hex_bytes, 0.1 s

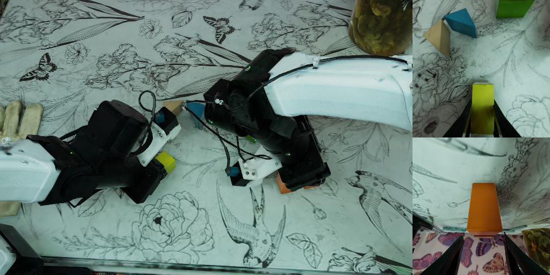R 176 618 334, 52 85 11, -21 0 98, 64. L -90 669 351, 41 81 42, 72 0 -70, 29. Camera 689, 0 85 53, 100 0 0

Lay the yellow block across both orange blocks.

71881B7F87C18A59445327FE8127BD7E87C7818D07
